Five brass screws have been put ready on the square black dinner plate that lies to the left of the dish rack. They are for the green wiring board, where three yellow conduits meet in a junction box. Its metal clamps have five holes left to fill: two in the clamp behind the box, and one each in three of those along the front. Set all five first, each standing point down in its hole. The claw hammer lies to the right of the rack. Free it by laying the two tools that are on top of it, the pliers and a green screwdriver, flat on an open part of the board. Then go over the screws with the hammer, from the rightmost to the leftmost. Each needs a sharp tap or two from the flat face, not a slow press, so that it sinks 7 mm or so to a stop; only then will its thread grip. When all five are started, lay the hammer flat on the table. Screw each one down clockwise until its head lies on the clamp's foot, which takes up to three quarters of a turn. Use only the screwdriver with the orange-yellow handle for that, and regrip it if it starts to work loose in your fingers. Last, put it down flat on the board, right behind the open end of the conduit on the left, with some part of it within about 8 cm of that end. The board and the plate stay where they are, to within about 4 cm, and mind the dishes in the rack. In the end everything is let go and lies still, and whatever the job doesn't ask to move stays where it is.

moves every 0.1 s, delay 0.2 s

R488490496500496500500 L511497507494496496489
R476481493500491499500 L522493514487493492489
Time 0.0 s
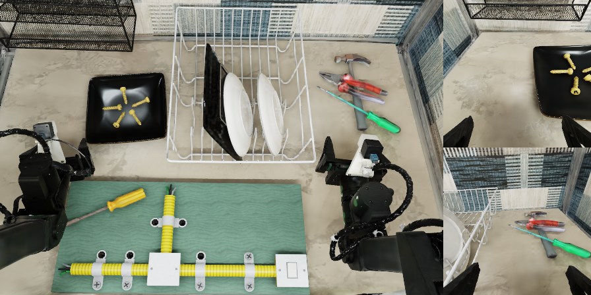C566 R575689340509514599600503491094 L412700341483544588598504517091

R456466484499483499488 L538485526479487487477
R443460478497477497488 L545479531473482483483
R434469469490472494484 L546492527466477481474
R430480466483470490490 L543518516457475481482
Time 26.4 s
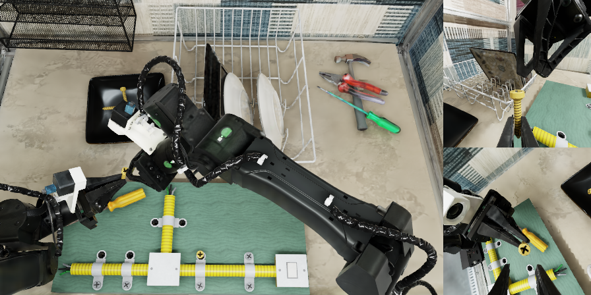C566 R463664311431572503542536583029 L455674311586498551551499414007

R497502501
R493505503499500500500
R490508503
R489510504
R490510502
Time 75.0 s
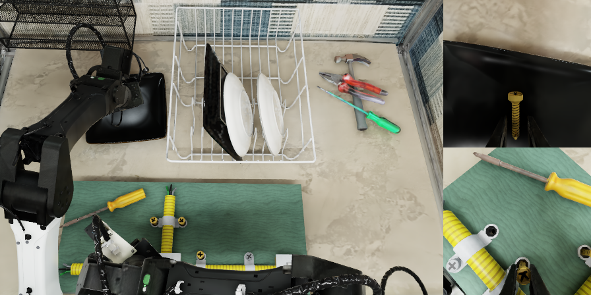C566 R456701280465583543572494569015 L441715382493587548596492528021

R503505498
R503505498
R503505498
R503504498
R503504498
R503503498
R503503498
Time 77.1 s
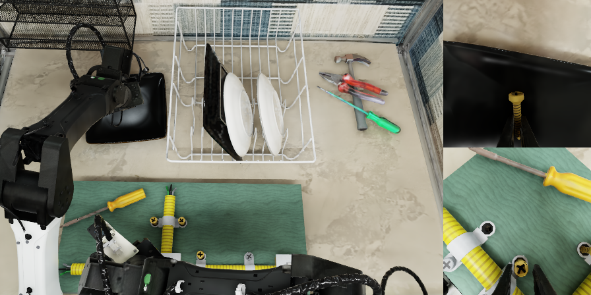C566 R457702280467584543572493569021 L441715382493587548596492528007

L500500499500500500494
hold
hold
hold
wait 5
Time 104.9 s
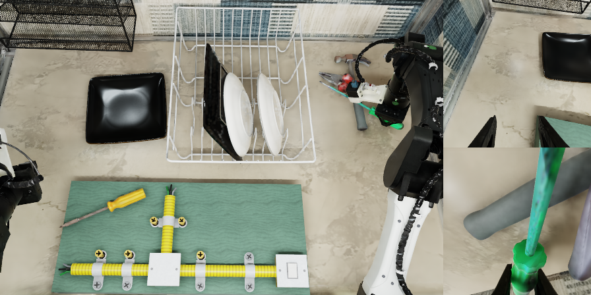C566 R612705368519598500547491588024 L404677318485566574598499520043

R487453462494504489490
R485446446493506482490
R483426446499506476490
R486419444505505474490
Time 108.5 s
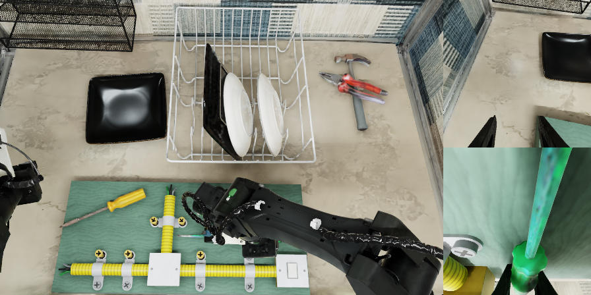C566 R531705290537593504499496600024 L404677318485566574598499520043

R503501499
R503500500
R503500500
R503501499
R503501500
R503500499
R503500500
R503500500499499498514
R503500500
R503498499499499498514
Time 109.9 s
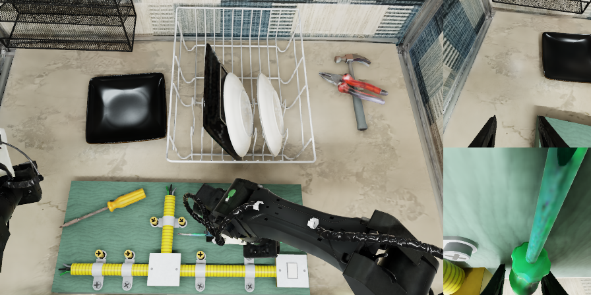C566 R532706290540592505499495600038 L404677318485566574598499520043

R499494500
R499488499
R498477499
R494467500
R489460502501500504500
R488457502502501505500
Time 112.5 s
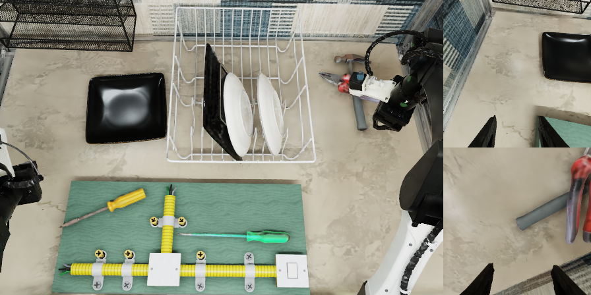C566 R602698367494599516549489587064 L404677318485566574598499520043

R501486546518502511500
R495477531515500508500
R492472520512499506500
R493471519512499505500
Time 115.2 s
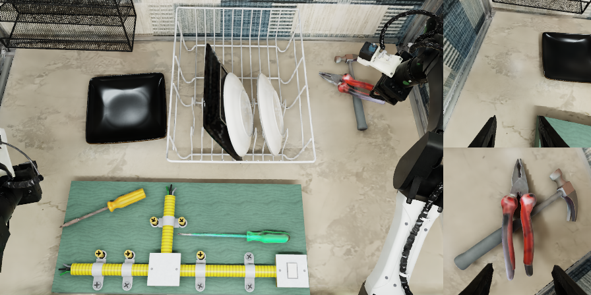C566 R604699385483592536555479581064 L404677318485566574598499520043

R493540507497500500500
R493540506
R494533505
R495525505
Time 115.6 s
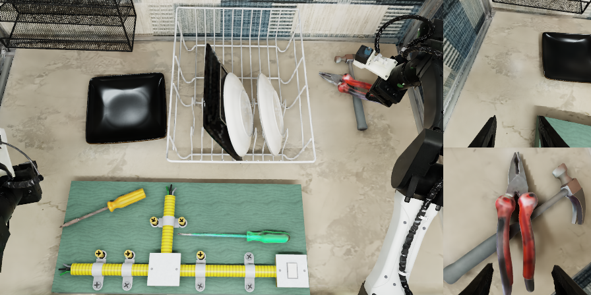C566 R604706386483592535555479581064 L404677318485566574598499520043

R495521504
R495521502
R494521501497500500500
R494521501496500500500
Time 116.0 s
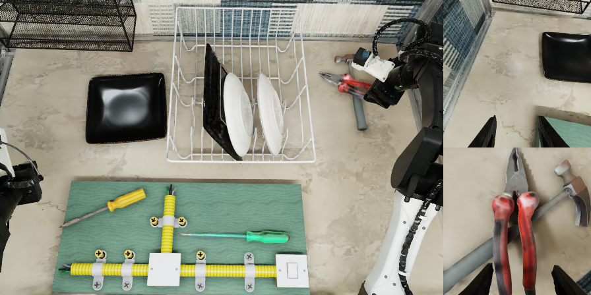C566 R604707387484592536555478580064 L404677318485566574598499520043

R494520500496500500500
R497514500
R500502501
hold
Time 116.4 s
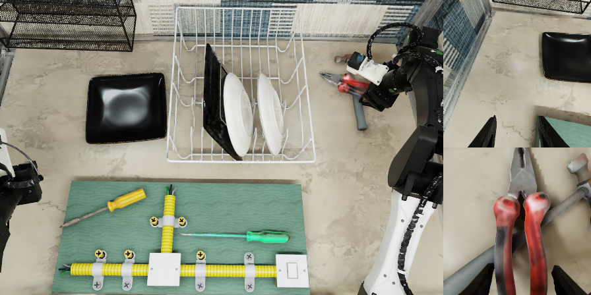C566 R602712387483593534555481581064 L404677318485566574598499520043

R500503501500499499460
R500504502501499499460
R500502502501499500460
R500502502501499500460
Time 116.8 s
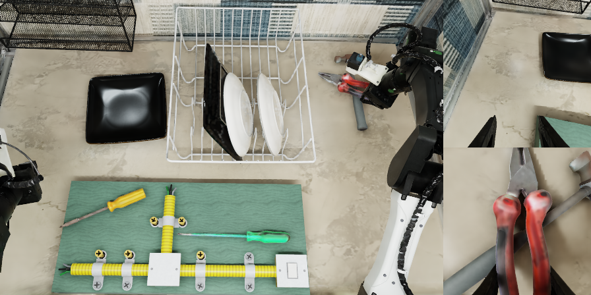C566 R602712387484593533555481581048 L404677318485566574598499520043

R500502502501499500460
R500502502
R500501502
R500501502
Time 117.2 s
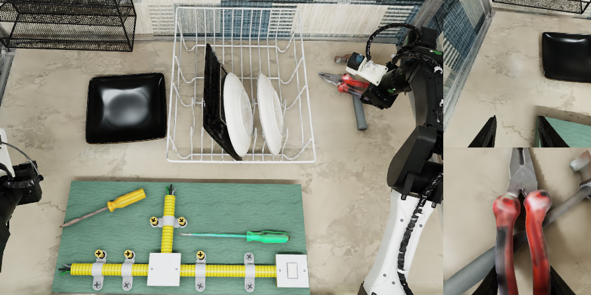C566 R602712387484593533555481581048 L404677318485566574598499520043

R500502502
R500501502
R500501502
R500501502
R500501502
R500501502
R500501502
R500501502
R500501502
R500495501
R501490500
R501479498
R501470496
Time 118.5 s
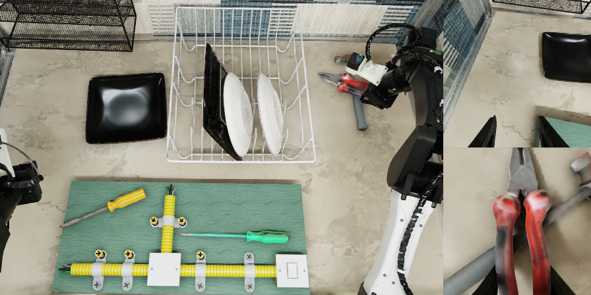C566 R602712388484593533555480581048 L404677318485566574598499520043

R501456491
R501444485
R494434470499501498490
R487431456497502496490
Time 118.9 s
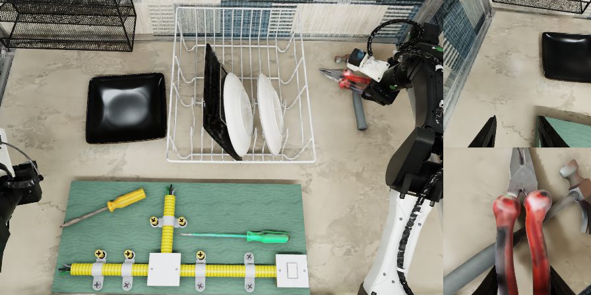C566 R603705389484592536554478581048 L404677318485566574598499520043

R482428436495502496490
R483411434501502494490
R484411428503501496490
R487421423503500498490
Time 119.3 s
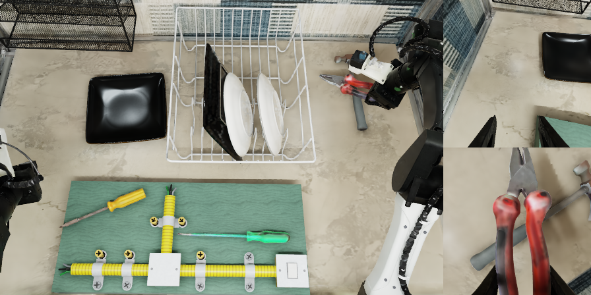C566 R598693372486595528553483583048 L404677318485566574598499520043

R487440417501498501490
R485456412499496503490
R481466408498494507490
R476469408499492511490
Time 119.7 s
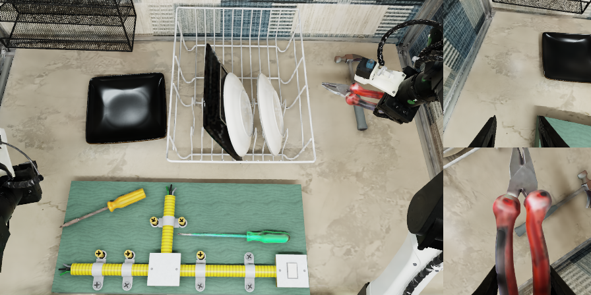C566 R593680353486595529551482584048 L404677318485566574598499520043

R465474411501489513490
R455479414502487515490
R443490422502484516490
R434498430502482516490
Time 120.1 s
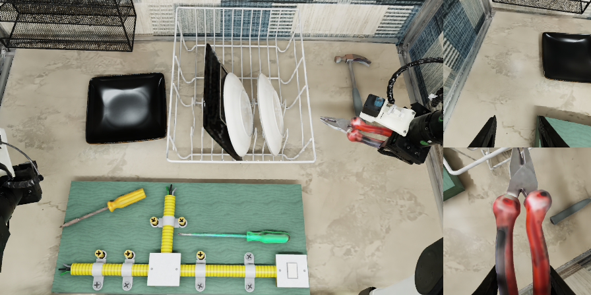C566 R587676329476593526546487588048 L404677318485566574598499520043

R426509446502481514490
R420515460503479511490
R419518476504481507490
R423519487505485504490
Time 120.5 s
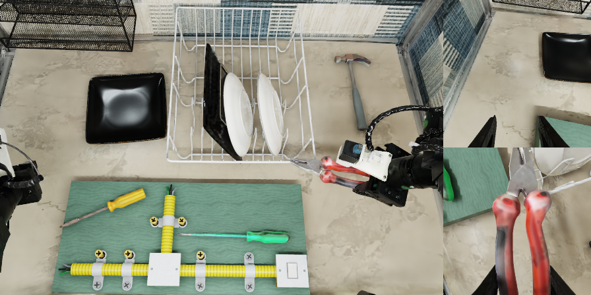C566 R567682311461590519527491596048 L404677318485566574598499520044

R425517492507490503490
R428515495509494502490
R439515497509498501490
R448514501509501502490
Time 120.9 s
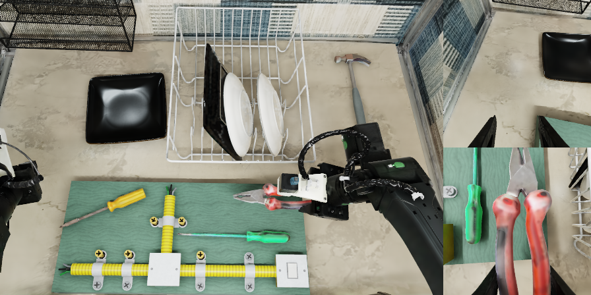C566 R537694305455589511500487599048 L404677318485566574598499520044

R471518505507505502490
R489522507505507501490
R500517507504508501490
R502510507503506502490
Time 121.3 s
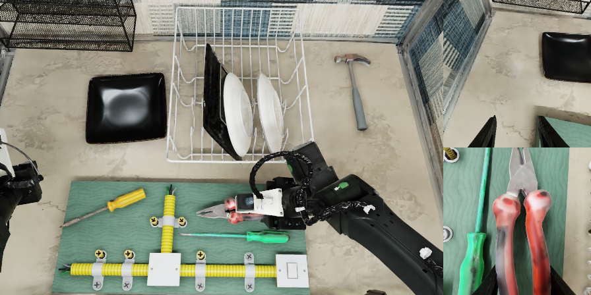C566 R526702304455588514497483599048 L404677318485566574598499520044

R502500506503505502490
R503499503502504501490
R505498499501504500490
R506498498500504499490
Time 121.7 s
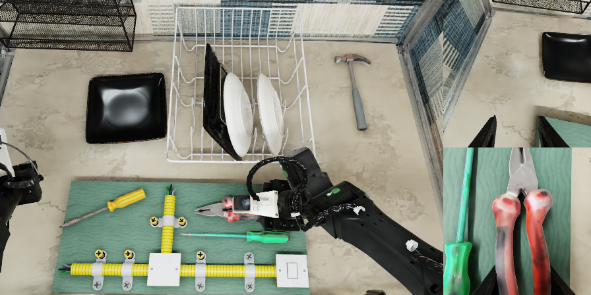C566 R525705306454587517499480598048 L404677318485566574598499520044

R507498498499504499490
R507498497499504499490
R507498497499504499490
R506498497500503499490
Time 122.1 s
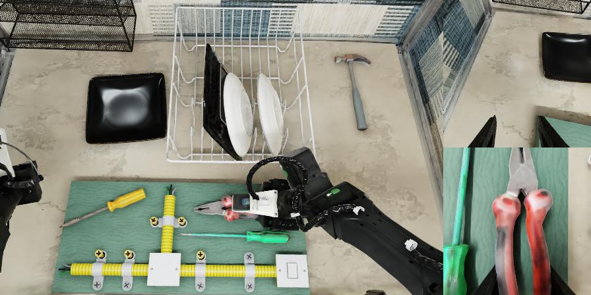C566 R525705306453587518501480598048 L404677318485566574598499520044

R505498497
R503498498
R501498498
hold
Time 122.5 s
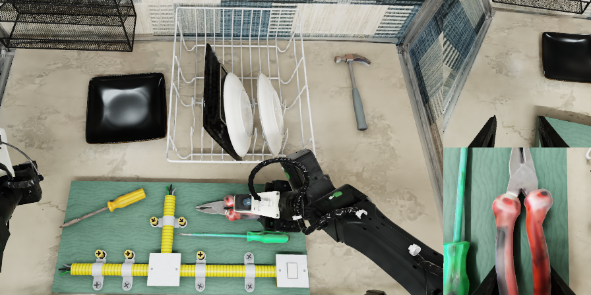C566 R526705306455587520503480598048 L404677318485566574598499520044

hold
hold
hold
hold
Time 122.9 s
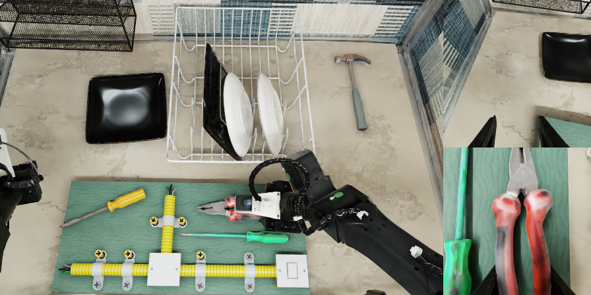C566 R527705306455587519503480598048 L404677318485566574598499520044

R499498500500499500514
R499498500
R499497501500499501515
R498496502
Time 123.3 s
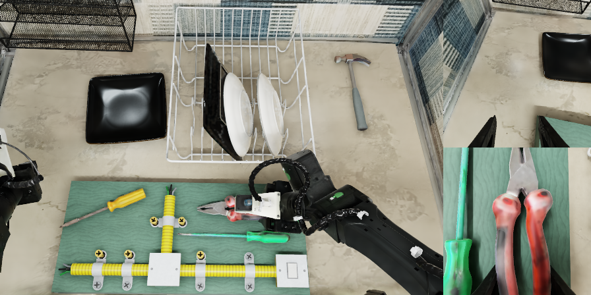C566 R527705305456588519503481598060 L404677318485566574598499520044

R498495502
R498495502
R500484501
R502473501
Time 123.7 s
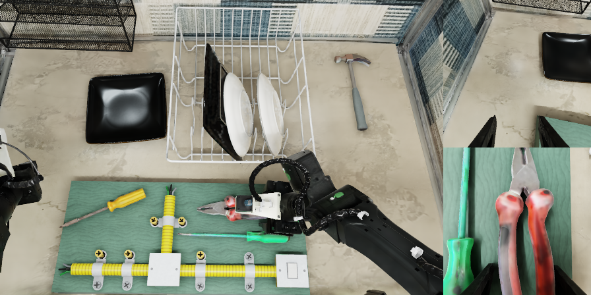C566 R527705305456588518503481598063 L404677318485566574598499520044

R504463501
R505461500
R512467505502505502500
R519473511503512504500
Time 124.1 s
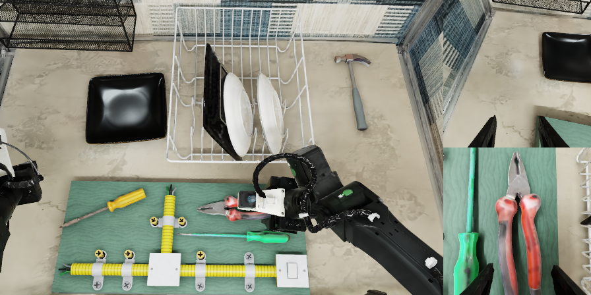C566 R528695306455587521505479598063 L404677318485566574598499520044

R531469526506523508500
R538461539509531511500
R544459553512536514494
R545459562514538516494
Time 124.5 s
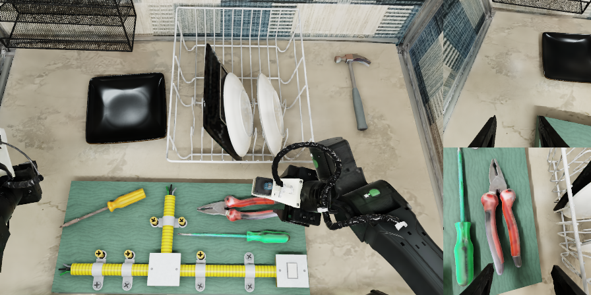C566 R540685313457582537530474592062 L404677318485566574598499520044

R547467572515536517495
R547473577515534517500
R548484581514531516500
R549491582514529515500
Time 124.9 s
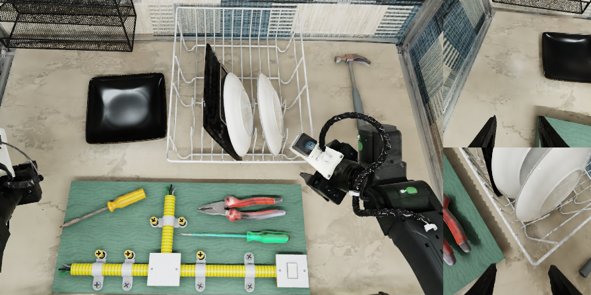C566 R556680331466573559566473570056 L404677318485566574598499520044

R551498580515527514495
R553503579516527513495
R554511574516527513500
R556517570516527512500
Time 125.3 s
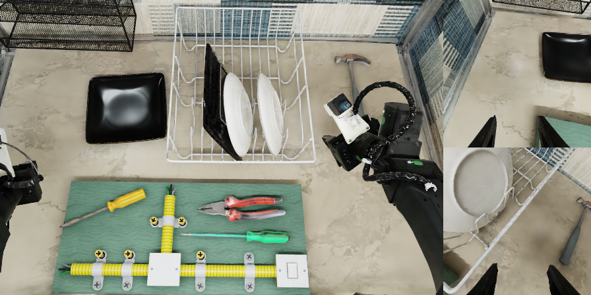C566 R570687348476569569584480550052 L404677318485566574598499520044

R557524562515529511500
R559529557515531510500
R551524548515528508495
R544517540515525507495
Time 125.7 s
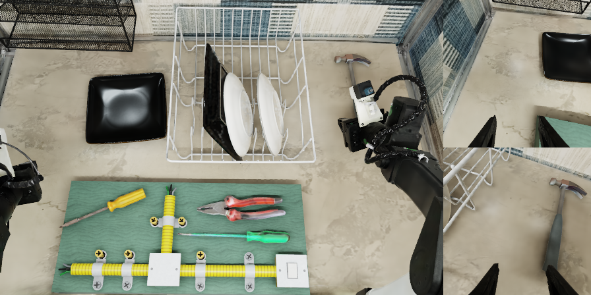C566 R586703362488565575597490524052 L404677318485566574598499520044

R531498531514518503500
R521485525514511501500
R514479521512507499500
R511482517510505498500
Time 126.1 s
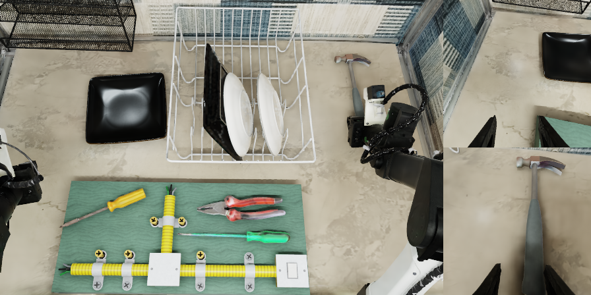C566 R594711369498561579600496505047 L404677318485566574598499520044

R510487514508504498500
R509489512507503498500
R507491510506502498500
R505495507504502499500
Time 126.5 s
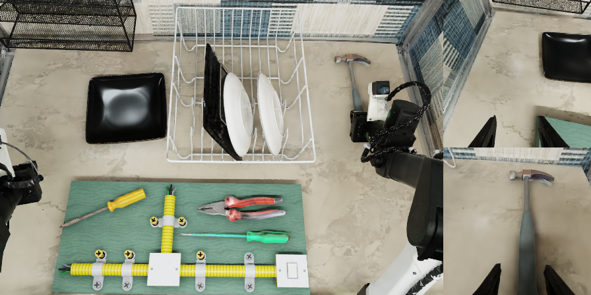C566 R595708371501557582600495502047 L404677318485566574598499520044

R503498503
R502499502
hold
hold
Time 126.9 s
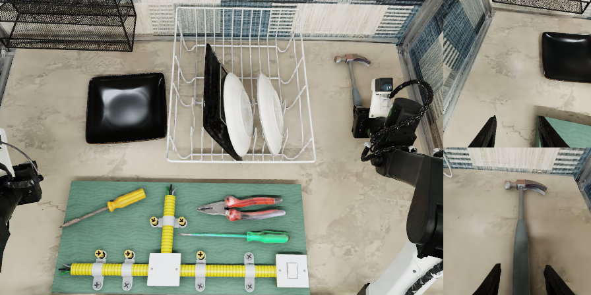C566 R596707373503555583600494501047 L404677318485566574598499520044

hold
R499502499
hold
R499502499
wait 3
R499504508500499501500
R500507516500499502500
R500510524500499504500
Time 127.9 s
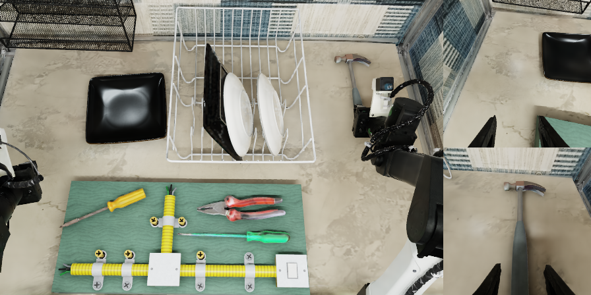C566 R597708374503555584600494500047 L404677318485566574598499520044

R498509526500499505500
R496510522500499505500
R494512517499498504500
R493517510498498503500
